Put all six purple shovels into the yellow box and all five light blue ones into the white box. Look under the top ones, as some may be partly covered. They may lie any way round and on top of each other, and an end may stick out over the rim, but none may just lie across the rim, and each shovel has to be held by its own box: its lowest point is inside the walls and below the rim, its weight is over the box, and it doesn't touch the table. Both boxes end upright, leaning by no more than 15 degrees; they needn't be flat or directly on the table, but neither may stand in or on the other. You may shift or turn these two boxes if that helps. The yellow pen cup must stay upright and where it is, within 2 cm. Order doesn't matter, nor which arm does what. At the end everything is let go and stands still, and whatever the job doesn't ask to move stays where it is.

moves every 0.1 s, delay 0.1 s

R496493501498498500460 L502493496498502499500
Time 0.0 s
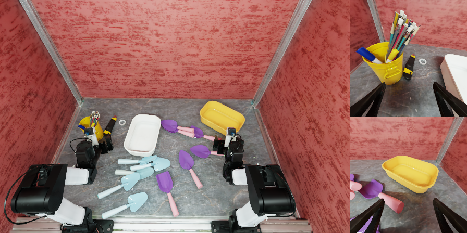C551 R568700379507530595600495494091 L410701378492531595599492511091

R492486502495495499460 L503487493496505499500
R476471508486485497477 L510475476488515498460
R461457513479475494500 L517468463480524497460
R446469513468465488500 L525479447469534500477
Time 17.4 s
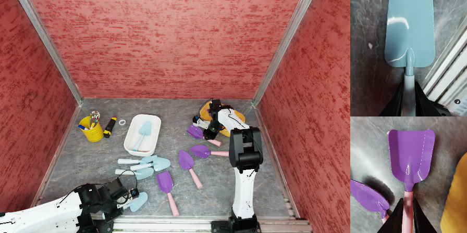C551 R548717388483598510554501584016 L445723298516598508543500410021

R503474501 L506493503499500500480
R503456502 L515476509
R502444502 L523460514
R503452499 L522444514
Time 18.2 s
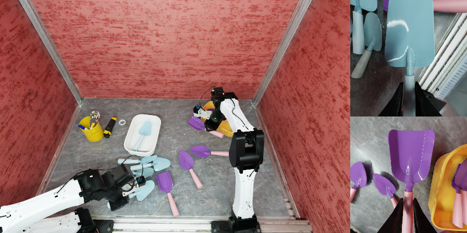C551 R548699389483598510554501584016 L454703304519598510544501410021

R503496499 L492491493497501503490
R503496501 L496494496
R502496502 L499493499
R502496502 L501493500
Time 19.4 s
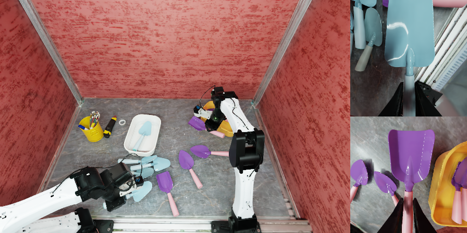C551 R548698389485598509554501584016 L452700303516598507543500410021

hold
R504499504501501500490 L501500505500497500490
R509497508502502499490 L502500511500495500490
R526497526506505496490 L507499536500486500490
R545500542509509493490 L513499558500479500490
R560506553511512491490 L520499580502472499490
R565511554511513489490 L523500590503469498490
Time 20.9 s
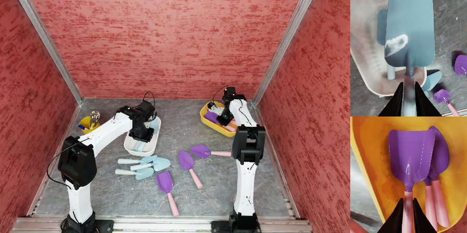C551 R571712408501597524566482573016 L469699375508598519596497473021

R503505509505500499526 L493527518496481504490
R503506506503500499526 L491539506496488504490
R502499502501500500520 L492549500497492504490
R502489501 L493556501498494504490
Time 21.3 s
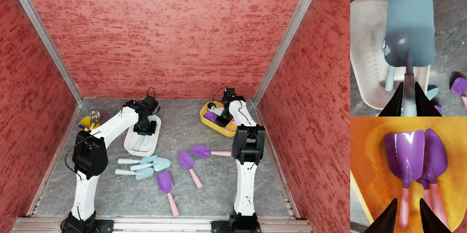C551 R571713411501596527566479572040 L470703382505598518599497489021

R500467488499494501508 L494552504500495503490
R497448475498489502509 L496545507501496503490
R492445445494478504505 L497532508502497502490
R487444421492469507500 L497523508502497502490
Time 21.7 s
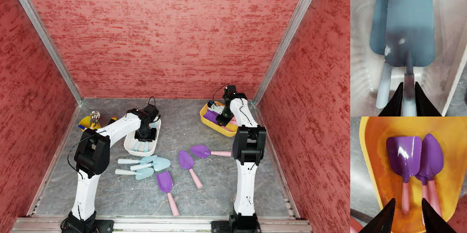C551 R571706408499597525561481577048 L469716381503599515600498490021

R484461405489462508500 L495518505501497502520
R482481401486459508500 L494518503500497503520
R482500416486463506500 L493512500499497504517
R484509431487468505500 L492506499499497504500
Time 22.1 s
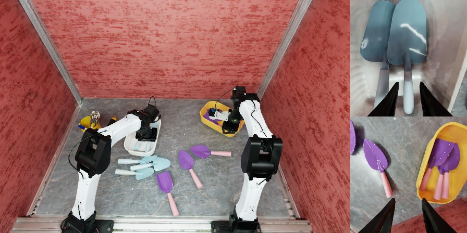C551 R567692381488598514534491594048 L470717383505598518599497490039

R488513457492478504500 L491485498498498504509
R490515474496486504500 L491465497499500504509
R492513487498492503500 L484446489500511505505
R493511494500496503500 L476438479500522506500
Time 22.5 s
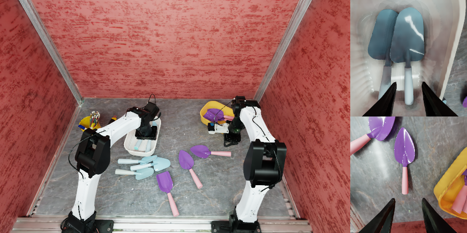C551 R565696368484599501514501599048 L470711383504598518599497489048

R494505497501497503500 L465444463500537508500
R494503497501498503500 L461453457501548508500
R495501496501498503500 L459476451502556508500
R495501495 L460495449501560509500
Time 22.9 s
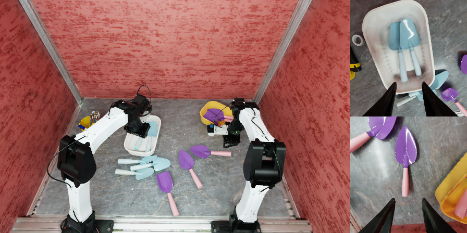C551 R565697368483599501512501599048 L460693375506598520590503457048

R495501495 L463505452502563508500
R495500495 L467505458505565506500
R496499496 L471502463507563503500
R497499497 L473501465508561501500
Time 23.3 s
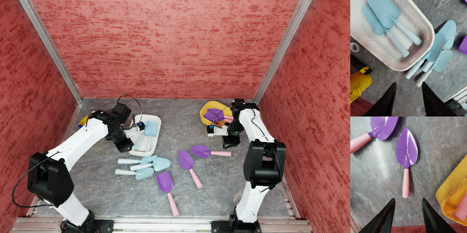C551 R564698367482598501511501599048 L446692358509598515552508415048

R498500499 L482503474506550500500
L489507480505541500500
L498514489502527500500
L502519494501517499500
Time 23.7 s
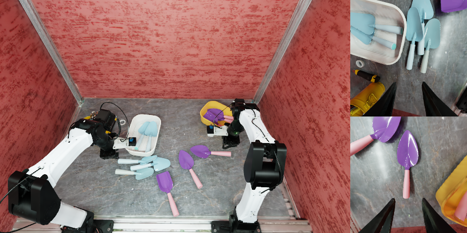C551 R563697367481598502511500599048 L439692350515598515509514401048

L504517499500509499500
L504514501500505498500
L503510501
L502510499
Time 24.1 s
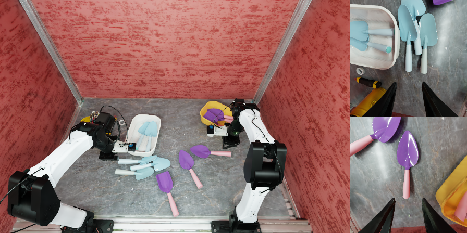C551 R563697367481598502511500599048 L439694349517597515498516401048

L502509498
L501509498
L501509497
L500508497
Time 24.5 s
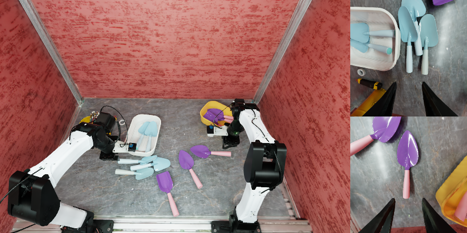C551 R563697367481598502511500599048 L440695349518597515497516401048

L500506498
L500503500
hold
hold
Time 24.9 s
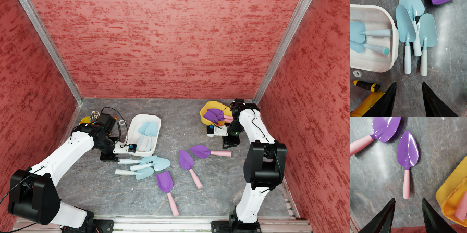C551 R563697367481598502511500599048 L440697349519597513497514401048

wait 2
R498506498499502499500 L501506502500500501493
R496511497499503499500 L502512504500500501493
R492525496499504499500 L506528507
R490536499500506498500 L508540509
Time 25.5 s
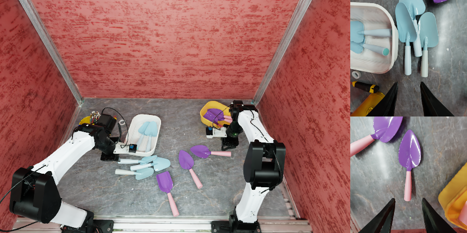C551 R562701365481598500511502599048 L440699349518597513498513401042

R491542503502506498500 L510547512
R492542509504505498500 L513547514503499500500
R496536514505504498500 L512537517505498500500
R498532514504504498500 L511529517506498500500
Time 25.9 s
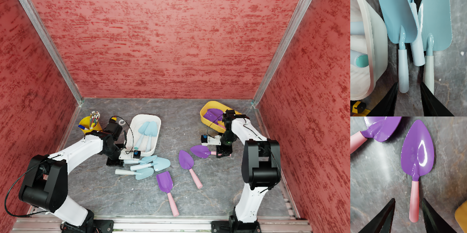C551 R558713362481598498513505599048 L442715349518598508496509400041

R500524512503503499500 L508517516506498500500
R501516509503503499500 L505511510505498501500
R501511508502502499500 L502504507503498501500
R501510506 L501501505503498501500
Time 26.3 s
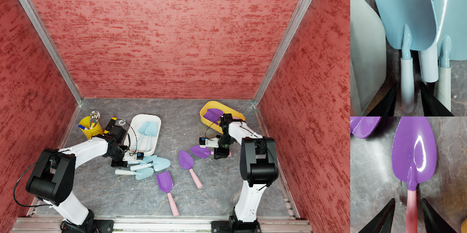C551 R557720364481598501514502599048 L444722352519598512497512401041

R501511504 L501501504502499501460
R500511502 L500501503501499502460
R501509501 L500501501501498502478
R501507501 L500500501501498502478
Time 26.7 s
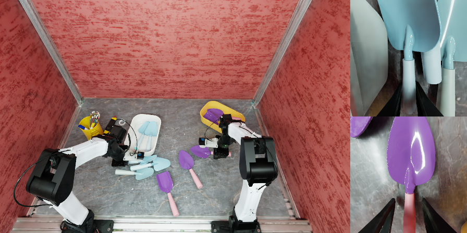C551 R557722365481598502514501599048 L444722353519597513497514401023

R502507501499502499460 L500497498501499502478
R502507500499502499460 L499494495
R502506500499502499473 L498479487
R502505500499502499482 L498464479
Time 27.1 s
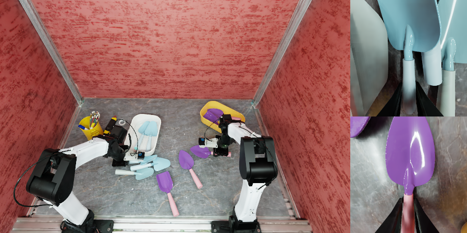C551 R557722366481598502514500599020 L445722353518597514497514401023

R502502500498502499482 L498447480
R502499500498502499482 L498438484
R502484500499502499490 L498448491
R502468500499502499490 L498461493
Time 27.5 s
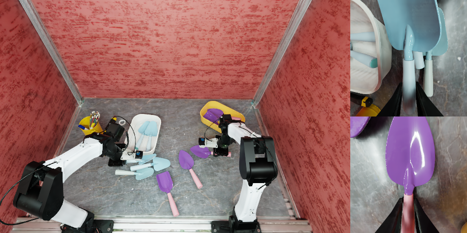C551 R557722365481598502514501599020 L445708349519597516497517401023

R502450501 L497479491497499501490
R502436502 L497488491497499501490
R502442499 L499489495
R503455495 L500488499
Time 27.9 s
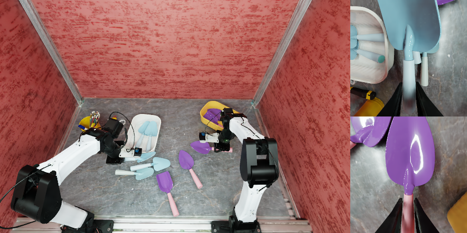C551 R556710367481598503514500599020 L444703348518598513497514401023

R503475491497502498490 L501488501
R503487492496502498490 L501488502
R503490496498502499490 L501489502
R503491500 L501492501
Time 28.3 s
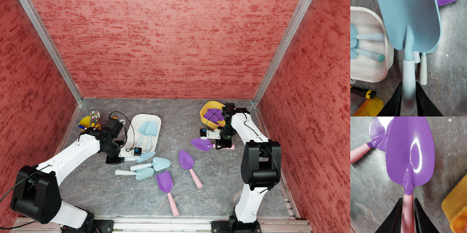C551 R556704366481598501514502599020 L444702348518598513498514401023

R503491502 L500496500
R502491503
R502492503
R501495501
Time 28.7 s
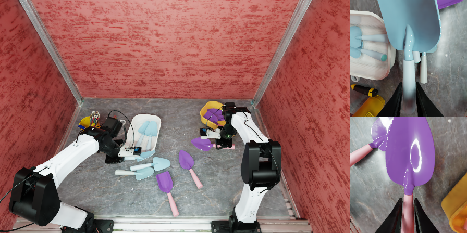C551 R556702366481598500515502599020 L445700347518597514498515401023

R501498500
hold
hold
hold
